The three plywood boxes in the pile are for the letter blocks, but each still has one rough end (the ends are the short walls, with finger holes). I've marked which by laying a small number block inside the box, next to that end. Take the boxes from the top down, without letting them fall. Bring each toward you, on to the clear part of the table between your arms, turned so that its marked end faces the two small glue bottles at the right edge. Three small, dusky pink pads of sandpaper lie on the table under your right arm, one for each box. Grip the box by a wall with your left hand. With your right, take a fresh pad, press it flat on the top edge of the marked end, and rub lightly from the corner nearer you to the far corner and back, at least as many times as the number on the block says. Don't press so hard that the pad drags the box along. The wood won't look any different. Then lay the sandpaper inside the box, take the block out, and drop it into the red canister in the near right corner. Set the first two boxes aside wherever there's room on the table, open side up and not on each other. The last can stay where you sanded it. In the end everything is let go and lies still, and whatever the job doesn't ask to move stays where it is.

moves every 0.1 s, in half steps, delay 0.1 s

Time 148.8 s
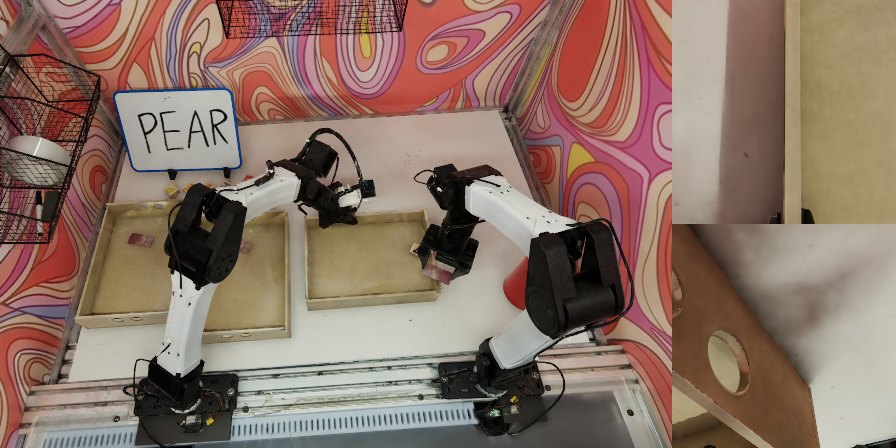C559 R550699335491598480590499456058 L506709377559580504507500400006

R502498482508500499490 L497510494498500504495
R498498518510500501490 L497510490496502504495
R497500564510498501490 L499510488496502504495
R494500594508498501490 L499510488496502504495
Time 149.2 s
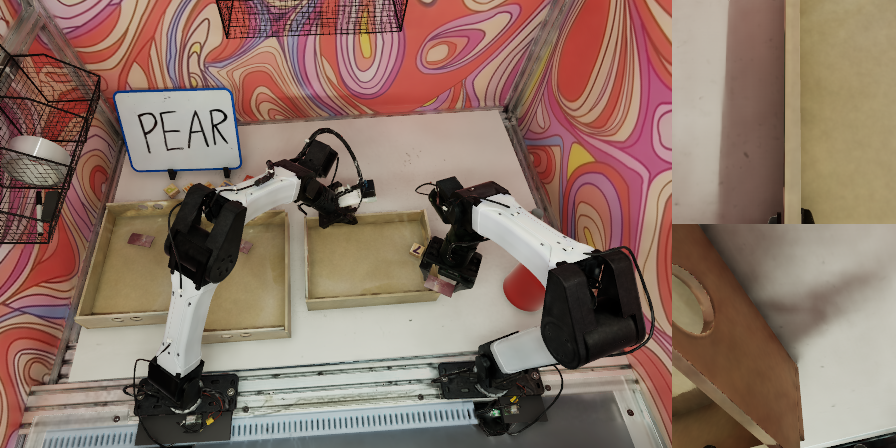C559 R550698331490598483590502457058 L506709377559580504507500400006

R491500632504498498490 L499510488496502504495
R493500650 L499510488496502504495
R494500662502496498490 L499510488496502504495
R497500658 L499510488496502504495
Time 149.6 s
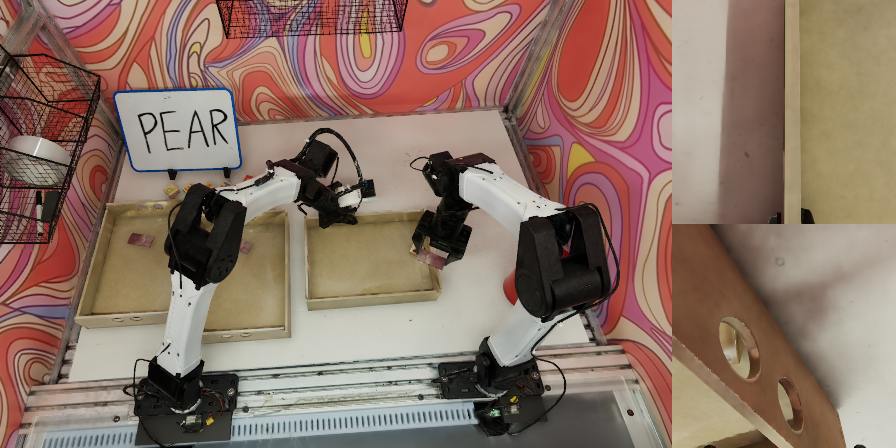C559 R548699349490598483590502456058 L506709377559580504507500400006

R498502640496496498490 L497510490
R502504619492496495490 L497510492498500504495
R505498589490496495490 L496510498498498504495
R507494559486498495490 L494508501499496506495
